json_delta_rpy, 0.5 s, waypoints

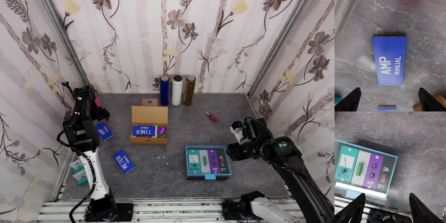R 202 -252 210, 39 10 -91, 25 -97 0, 68. L 433 434 84, -2 -1 -100, 65 -76 -1, 86. Camera -116 62 882, 62 -2 -78, -1 -100 1

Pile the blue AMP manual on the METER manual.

{"right": {"rotation": {"roll": 0.0, "pitch": -0.1, "yaw": 0.0}}, "left": {"position": {"x": -1.1, "y": -1.1, "z": -62.7}, "rotation": {"roll": -0.1, "pitch": -0.1, "yaw": 1.7}}}
